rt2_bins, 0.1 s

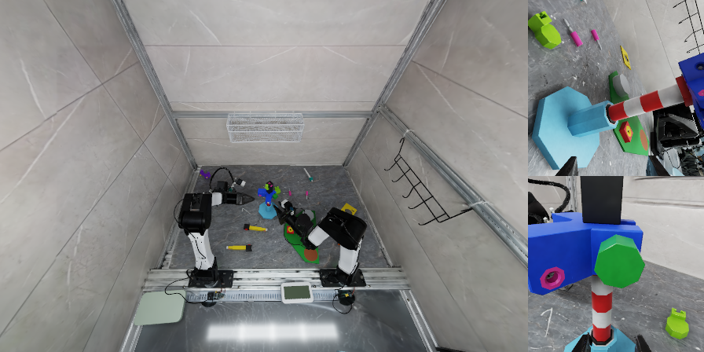R 322 -15 137, 79 61 -2, 61 -79 5, 33. L 376 131 112, 10 -97 -21, -47 -23 85, 48. Camera -122 65 910, 65 -1 -76, -1 -100 0

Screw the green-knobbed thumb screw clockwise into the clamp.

0 129 130 126 129 129 128 167 128 128 128 128 128 128 127
